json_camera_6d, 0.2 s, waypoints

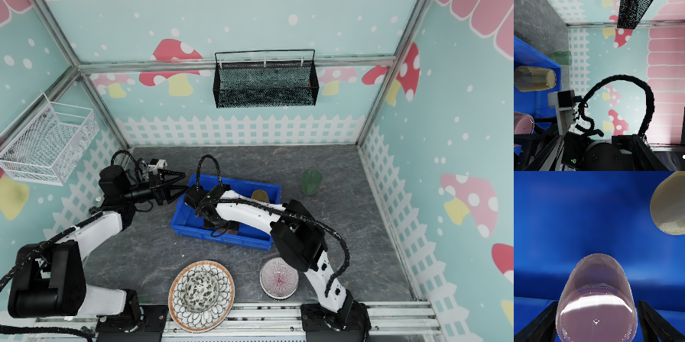R -113 181 871, 3 36 93, 100 7 -5, 73. L -231 36 772, 94 -23 24, 5 -62 -78, 62. Camera 880, -1 -63 -77
{"right": {"position": [-0.113, 0.181, 0.871], "rotation": [0.082, -0.932, 0.352, 0.996, 0.068, -0.054], "gripper": 0.073}, "left": {"position": [-0.231, 0.036, 0.772], "rotation": [-0.330, -0.751, 0.572, 0.050, -0.619, -0.784], "gripper": 0.062}}

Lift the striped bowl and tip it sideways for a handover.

{"right": {"position": [-0.111, 0.150, 0.826], "rotation": [0.098, -0.952, 0.291, 0.992, 0.117, 0.050], "gripper": 0.073}, "left": {"position": [-0.231, 0.036, 0.772], "rotation": [-0.329, -0.751, 0.572, 0.050, -0.619, -0.784], "gripper": 0.062}}
